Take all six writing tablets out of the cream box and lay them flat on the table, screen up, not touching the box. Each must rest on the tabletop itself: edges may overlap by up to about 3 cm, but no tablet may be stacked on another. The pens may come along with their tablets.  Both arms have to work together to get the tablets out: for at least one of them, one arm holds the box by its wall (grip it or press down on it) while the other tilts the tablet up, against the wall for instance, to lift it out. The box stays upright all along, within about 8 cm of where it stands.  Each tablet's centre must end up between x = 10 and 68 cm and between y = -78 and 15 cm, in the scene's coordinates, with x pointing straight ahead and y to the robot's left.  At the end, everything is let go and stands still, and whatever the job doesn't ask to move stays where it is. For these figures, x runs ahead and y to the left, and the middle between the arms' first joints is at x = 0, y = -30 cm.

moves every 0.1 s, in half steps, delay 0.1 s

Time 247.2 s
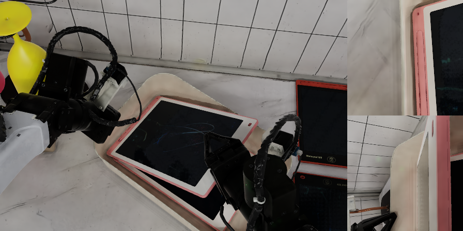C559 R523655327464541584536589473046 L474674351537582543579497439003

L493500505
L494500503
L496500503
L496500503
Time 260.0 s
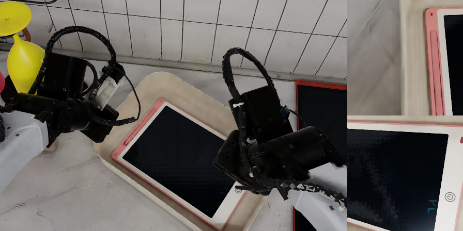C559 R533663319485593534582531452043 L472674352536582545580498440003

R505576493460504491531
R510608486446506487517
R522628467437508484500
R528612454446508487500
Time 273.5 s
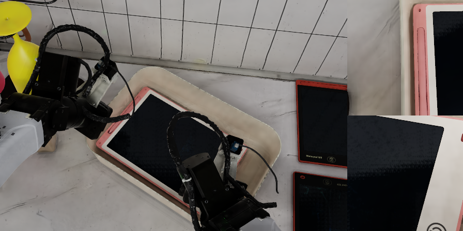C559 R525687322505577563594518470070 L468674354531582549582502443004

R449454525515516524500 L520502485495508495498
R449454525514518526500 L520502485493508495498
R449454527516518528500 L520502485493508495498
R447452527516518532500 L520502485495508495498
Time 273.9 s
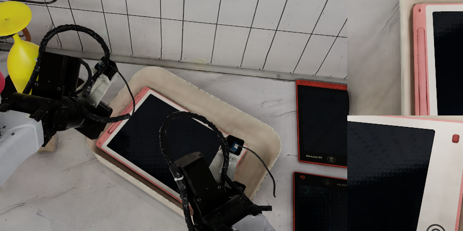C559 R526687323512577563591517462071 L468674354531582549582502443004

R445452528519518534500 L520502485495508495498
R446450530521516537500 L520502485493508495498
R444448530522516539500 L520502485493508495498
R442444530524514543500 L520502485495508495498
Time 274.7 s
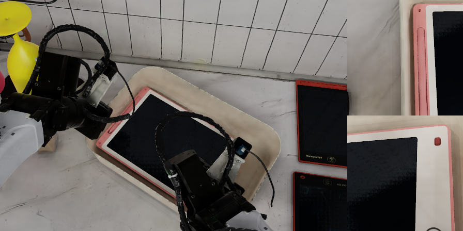C559 R526686324517575564582526448071 L468674354531582549582502443004

R454450520526504543500 L520500485495508495498
R466460515521504537500 L522500485495508495498
R475470507514504530500 L522502485493508495498
R475472507512502529500 L522502485493508495498
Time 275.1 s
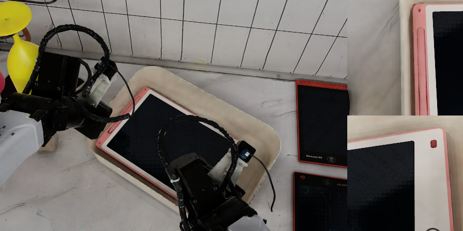C559 R526686325516572568579531447071 L468674354531582549582502443004

R473472508510502527500 L522502485493508495498
R473472508510500527500 L522502485495508495498
R473472508507500525500 L522500485495508495498
R473472508507500525500 L522502485493508495498
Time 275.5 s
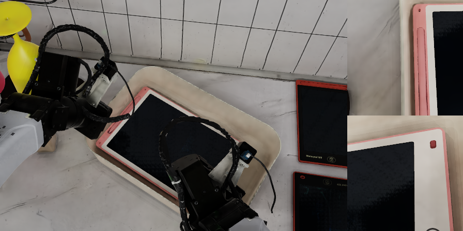C559 R526686325516571568578533447071 L468674354531582549582502443004

R473472508507500525500 L522502485493508495498
R473474508507500525500 L522502485493508495498
R473472508507500525500 L522500485495508495498
R473472508507500525500 L522500485495508495498
R473472508507500525500 L522502485493508495498
R473472508507500525500 L522502485493508495498
R473474508507500525500 L522502485493508495498
R473472508507500525500 L522500485495508495498
R456454516511496535500 L520502485495508495498
R438434523514492544500 L520502485493508495498
R437422525519492548500 L522502485493508495498
R437408527521490552500 L522502485493508495498
R437396527524488557500 L522500485495508495498
R437382525529488563500 L522500485495508495498
R437370525535490566500 L522502485493508495498
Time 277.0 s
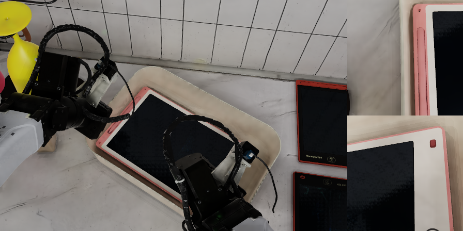C559 R527685325512572568577536448071 L468674354531582549582502443004

R437360525539490567500 L522502485493508495498
R438352523541490567495 L522502485493508495498
R440344522543490567495 L522500485495508495498
R440338522543490567493 L522500485495508495498
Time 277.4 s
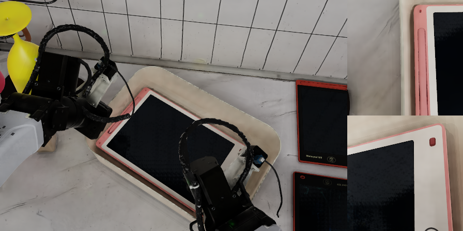C559 R527684324503571570572547449068 L468674354531582549582502443004

R439330524545490566495 L522502485493508495498
R439330524543488567492 L520502485493508495498
R438336523541486567494 L520502485495506495498
R441342524539486565491 L520500487495506495498
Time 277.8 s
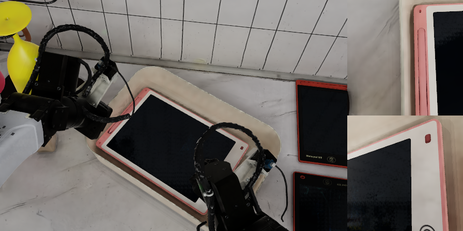C559 R527680323495567574566558452060 L468674354531582548582502443004

R453346523538488559494 L520500487495506495498
R478360519533494548493 L513502488495504497498
R484370518530494544495 L511500490495504497498
R491378519528496541494 L511500490495504497498
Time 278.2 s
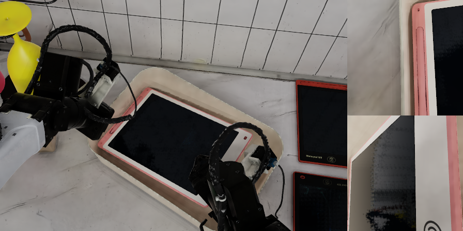C559 R522674323479560577557572459051 L469674354532582548582502442004

R499380522527498537500 L511500490495504497498
R507384523527504533495 L511500490495504497498
R515388524526508529500 L511500490495504497498
R515386524528512528500 L511500490495504497498
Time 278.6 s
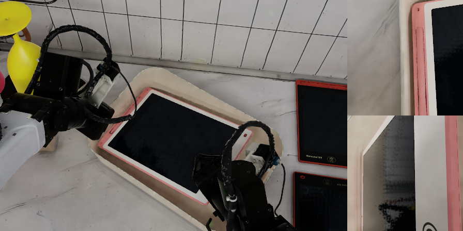C559 R521672324470557576552577463045 L469674354532582548582502442004

R515386522528512528500 L511500490495504497498
R517386522528512528500 L511500490495504497498
R517384522528512528500 L511500492497504496498
R519384520528514528500 L511500492497504496498
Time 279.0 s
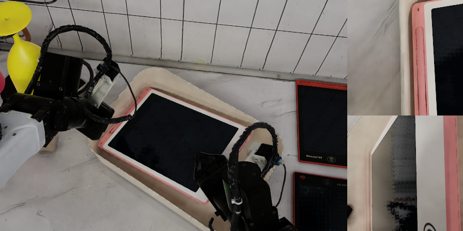C559 R520671324467553578548581465044 L469674354532582548582502442004

R521384519528514528500 L511500492495504497498
R522392515526514525500 L511500490495504497498
R526400513521514523500 L511500490495504497498
R524406515518514516500 L511500492497504496498
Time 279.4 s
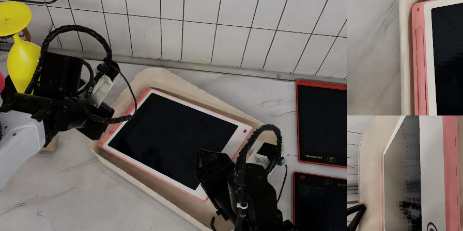C559 R520667324464548580543585468044 L470674354532582548582502442004

R523410517516514512500 L509500493497504496498
R523414517514514510500 L509500493
R523414517514514510500 L509500493
R523414517514514510500 L509500493
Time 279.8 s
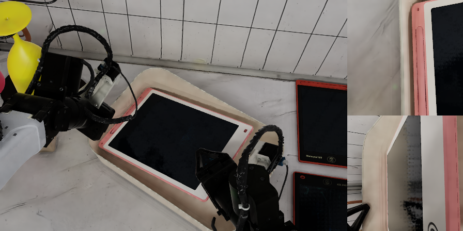C559 R520667324463548580542585469044 L470674354532582548581502442004

R523412517515514510500 L507500493
R523412517515514510500 L507500493
R521416517515512510500 L507500493
R520436515513512508500 L503500495
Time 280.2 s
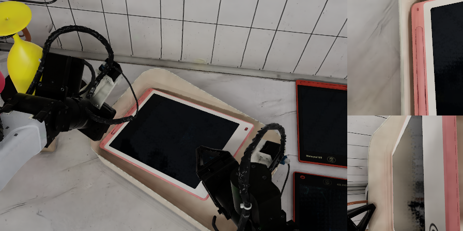C559 R520662324463545581539587470044 L471674353533582547581501441004

R519470509506510503500
R517506504500506498500 L486500504
R512524498495504495500 L475500509500492502498
R508524497493502495500 L473500512501492504498
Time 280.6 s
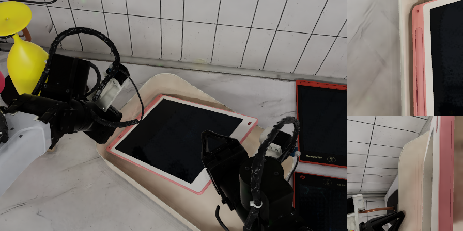C559 R521653327465538586534590475044 L475674351538582544578498438003

R505524495493500495500 L473500512501492504498
R503524495494500497500 L473500512503492504498
R501524494494498497500 L473500512503492504498
R501522494495498497500 L479500511503492504498
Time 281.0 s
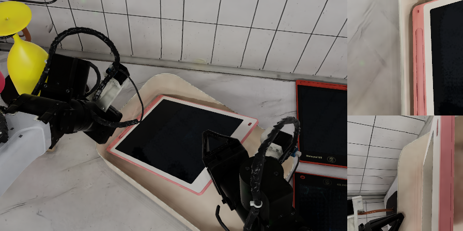C559 R522653327465538586534590474044 L475674351538582544578497437003

R501522496495498497500 L481500509501492504498
R499518496 L481502507501494504498
R498514498 L483500506501494504499
R498512498 L485500508501494504499
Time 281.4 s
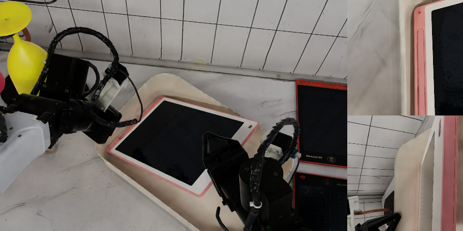C559 R522654326466539585535590473044 L474674351538582543578497438003

R498510498 L487500506501494504499
R498508498 L489500506503494504499
R498504498 L491500505503496504499
L491500505503496504499
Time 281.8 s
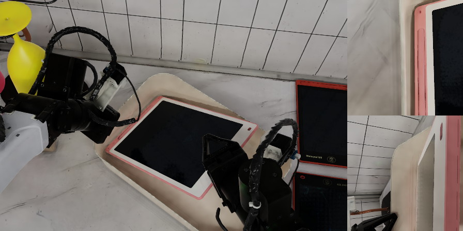C559 R522655326466540585536589472044 L474674351538582543578496438003

L493500505503496504499
L493500505503496504499
L493500505503496504499
L493500505503496504499
L493500505503496504499
L493500505
L495500505
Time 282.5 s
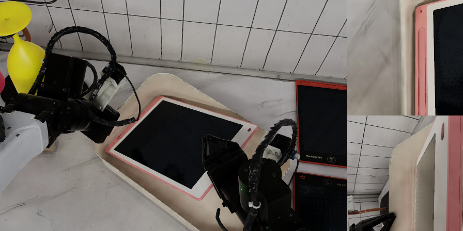C559 R522656326466540585536589472044 L473674351537582543579496439003

R500496502 L495500505
R500496502 L497500505
R500496502 L496500503
R500496500 L496500503
R500494500 L496502503
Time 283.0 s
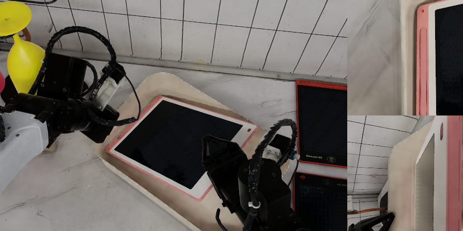C559 R522656326466541585536589472044 L473674351537582544579497439003

R500494500
R500494500
R498496502493502491460
R496498503487502482460
R497492506490500483477
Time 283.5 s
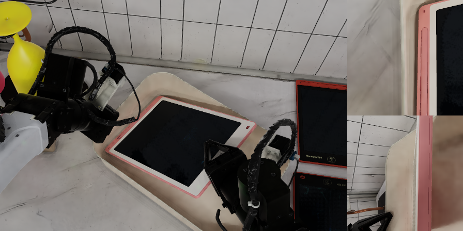C559 R522657326466543584538587470014 L473674351536582544580497440003

R497486506496500488495
R499488504499502492495
R498492502501502494495
R498492502501502494495
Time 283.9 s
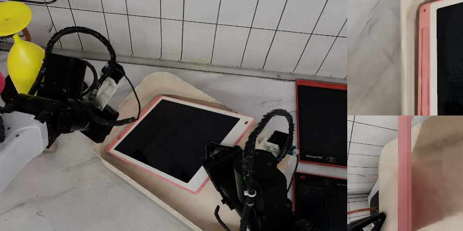C559 R522657326468548582541585467005 L473674351536582545580498440003

R498492502501502494495
R498492502
R498494502
hold
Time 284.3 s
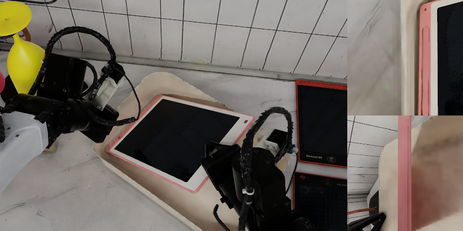C559 R522656326469548582542584467005 L473674352536582545580498440003

hold
hold
hold
hold
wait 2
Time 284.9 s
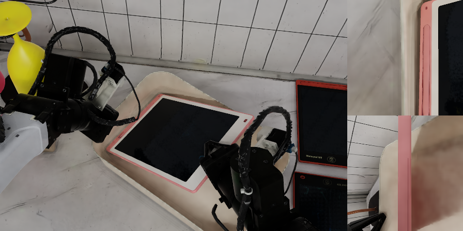C559 R522656326469548582543584467005 L472674352536582545580498440003

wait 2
R513476492503500506495
R524454485508500511495
R542430468513500518495
R554406454518498526495
R563380445525498533495
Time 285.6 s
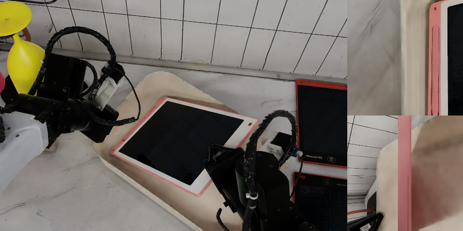C559 R525656323470549582543584466005 L472674352535582545580498440003

R559358442532496542495
R541360448534494544495
R527370458534492544495
R506396459529488536495
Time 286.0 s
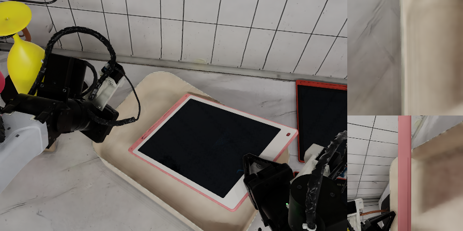C559 R537645315470541586535589470005 L472674352535582545580498440003

R495422450522484531495
R488436409517478524495
R485436375517472522495
R485432347515468520495
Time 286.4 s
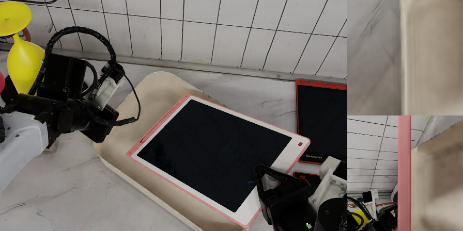C559 R540641306465536586530592474005 L472674352535582545580498440003

R477434334515464518495
R449454351510462513495
R426480375503464510495
R387508423499468504495
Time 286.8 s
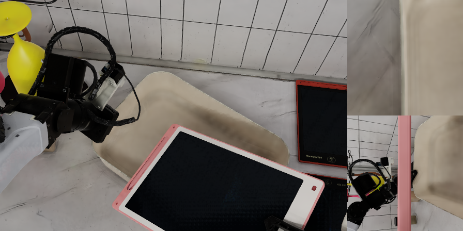C559 R537633283452528583529594485005 L472674352535582545580499440003

R366528462496476503495
R355528489497484505495
R352508508503492510495
R347466519511494521495
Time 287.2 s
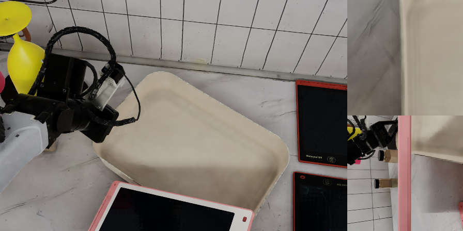C559 R515647273442543569543588482005 L472674352535582545580499440003

R340434526518496530495
R336428526519494534495
R336440522514494532495
R338458512509492525495
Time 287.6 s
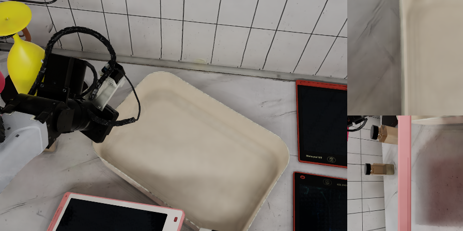C559 R490652275440544566548587486005 L472674352535582545580499440003

R339470504505490520495
R359484491502490514495
R379498484499490508495
R423518486497494505495
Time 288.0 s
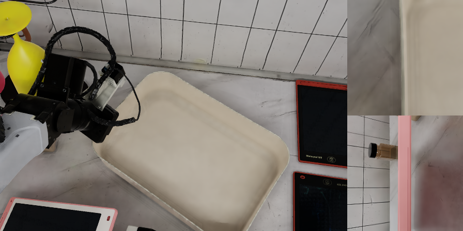C559 R465656274436544563550586491005 L472674352535582545580499440003

R453532494497498505495
R480516501497500506495
R492512503
R498506500
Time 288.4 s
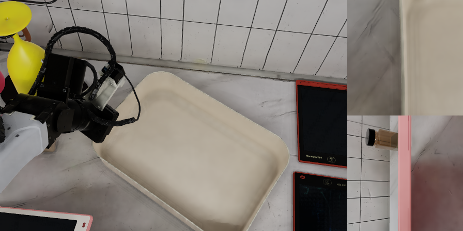C559 R458659273434544561550586492005 L472674352535582545580499440003

R498506500
R498506500
R498506500
R498506500
R498506500
R500504498
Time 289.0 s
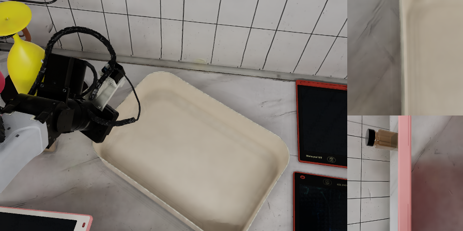C559 R457660273434544561549587491005 L472674352535582545580499440003

hold
hold
hold
R494500499498500498531 L502500500500500500514
R490496499497500496531 L500500500500500500508
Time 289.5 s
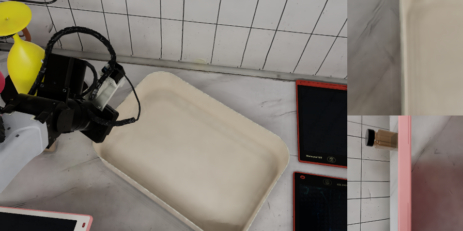C559 R457660273434544561549587491009 L472674352535582545580499439004

R496516499497500492522 L502498498498498498517
R504530497499500492500 L514482498499498490510
R511552494498500488500 L522468499502498486519
R517572494498500484500 L526464498502500486512
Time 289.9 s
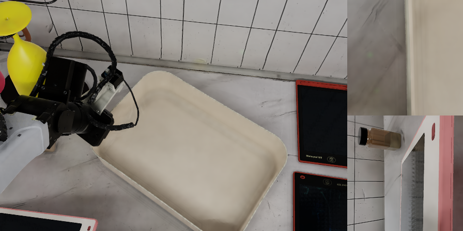C559 R457663274436547561552585490035 L469678351530585544580503439025

R521592493497500480500 L525456495502500486513
R520598495499500480500 L525446491502500486507
R514578498499500476500 L522426481504500485500
R508552499500500472500 L521404473506500485500
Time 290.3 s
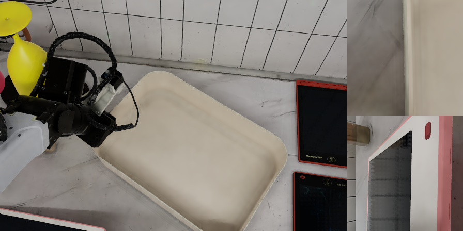C559 R459678272441556558562578487035 L469679350529586542579503439040

R508524499500500468500 L517384465508500485500
R506506501499500466500 L517372461510500485500
R557504488499500462500 L517384463510500485500
R610514477496500458500 L519408461508500485500
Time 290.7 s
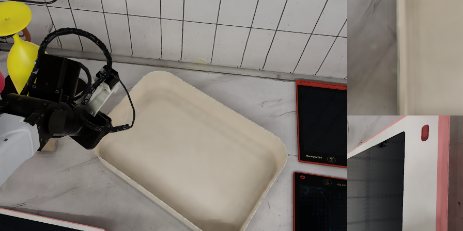C559 R460682273449564558571569487035 L468670346529586542579503439040

R625516473495500466500 L520434471506500485500
R608488481500502482500 L524448481504500485500
R572470494501502494500 L525450493506500485500
R550470495 L526446496508500485500
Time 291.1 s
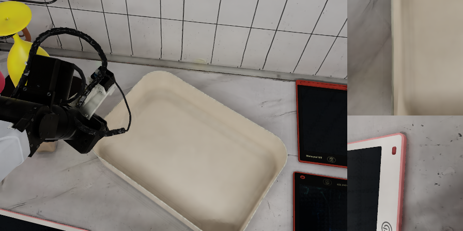C559 R474685269459572555581557486035 L467667342529586542579503439040

R548424494 L526446496508498485500
R555380488 L526446496508500485500
R583352485 L524448497506500485500
R603348482 L520460499506500487500
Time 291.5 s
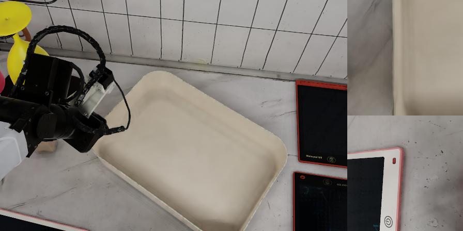C559 R479679269460572556581556486035 L467666342530585543580502440040

R582404483 L516478500503500492500
R558466480495498491500 L512494502
R532516480490496487500 L506500503
R519528479490496487500 L503500506
